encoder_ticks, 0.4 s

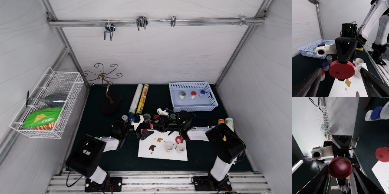R joints 29 105 43 62 -63 89, 281 26 179, -4 100 0, 1 0 -100, 53. L joints -23 92 27 64 55 1, 280 41 175, 22 -98 -1, -98 -22 1, 93. Camera -83 62 905, 62 0 -78, -1 -100 -1
2379,3244,2536,2756,1331,3061,53,1790,3092,2359,2774,2676,2056,93

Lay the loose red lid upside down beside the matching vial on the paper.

2376,3243,2532,2753,1328,3065,44,1794,3089,2353,2789,2680,2047,93
